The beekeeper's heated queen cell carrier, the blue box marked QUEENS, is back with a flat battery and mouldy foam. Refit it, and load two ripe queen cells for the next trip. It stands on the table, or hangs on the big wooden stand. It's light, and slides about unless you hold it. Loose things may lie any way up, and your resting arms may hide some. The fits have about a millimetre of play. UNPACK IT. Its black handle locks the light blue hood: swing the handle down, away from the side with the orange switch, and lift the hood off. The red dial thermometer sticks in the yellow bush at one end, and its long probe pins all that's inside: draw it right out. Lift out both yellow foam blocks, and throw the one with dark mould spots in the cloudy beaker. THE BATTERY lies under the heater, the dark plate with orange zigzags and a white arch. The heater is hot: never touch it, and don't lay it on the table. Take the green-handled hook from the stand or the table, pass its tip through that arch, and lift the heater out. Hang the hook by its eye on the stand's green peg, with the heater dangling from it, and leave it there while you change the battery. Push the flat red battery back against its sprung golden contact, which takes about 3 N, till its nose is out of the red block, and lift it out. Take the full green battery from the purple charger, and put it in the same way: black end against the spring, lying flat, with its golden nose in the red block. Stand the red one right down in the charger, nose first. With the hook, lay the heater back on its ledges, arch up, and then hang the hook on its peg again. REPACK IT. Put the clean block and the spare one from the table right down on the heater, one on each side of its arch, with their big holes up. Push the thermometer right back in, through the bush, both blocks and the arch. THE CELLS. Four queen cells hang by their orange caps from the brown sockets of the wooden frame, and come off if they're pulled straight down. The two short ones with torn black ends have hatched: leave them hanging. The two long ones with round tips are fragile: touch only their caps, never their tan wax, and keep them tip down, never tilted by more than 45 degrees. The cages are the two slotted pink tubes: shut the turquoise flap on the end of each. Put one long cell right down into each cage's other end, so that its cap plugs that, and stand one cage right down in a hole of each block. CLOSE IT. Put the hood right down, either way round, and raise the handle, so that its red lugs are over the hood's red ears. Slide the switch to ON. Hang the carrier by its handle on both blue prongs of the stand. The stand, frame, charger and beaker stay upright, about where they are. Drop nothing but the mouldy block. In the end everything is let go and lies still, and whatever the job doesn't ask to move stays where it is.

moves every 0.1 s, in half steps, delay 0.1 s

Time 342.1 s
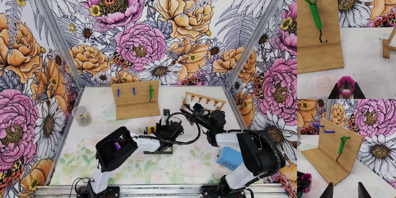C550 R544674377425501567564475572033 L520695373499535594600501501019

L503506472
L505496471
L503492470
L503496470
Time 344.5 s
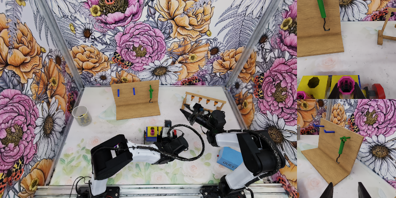C550 R544674377425501567564475572033 L521694356499536593600501501019

L495492493
L493492496
L492492498
L492492498
L494492499
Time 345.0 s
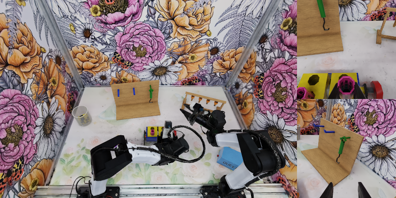C550 R544674377425501567564475572033 L521694355499535593600501500019

L494494499
L498496499
hold
hold
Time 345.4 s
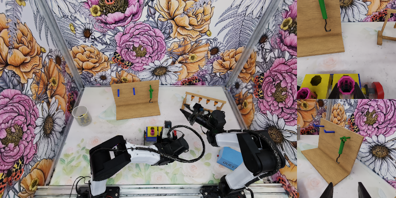C550 R544674377425501567564475572033 L521693355499535594600501501019

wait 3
L500512500
L498526499
L498526499
L500522500
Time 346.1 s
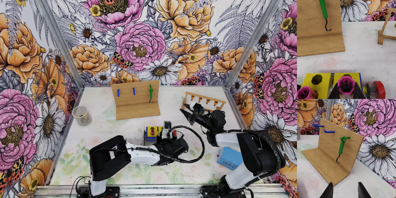C550 R544674377425501567564475572033 L520694354498535594600502501019

L504516500
L504516500
L504520502
L504524502
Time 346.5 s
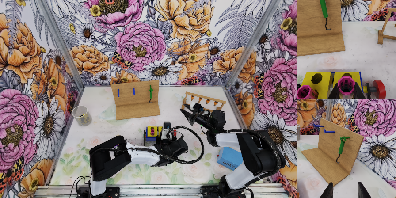C550 R544674377425501567564475572033 L520694354499535594600501501019

L502524501
L500520500
L500516500
L502514501
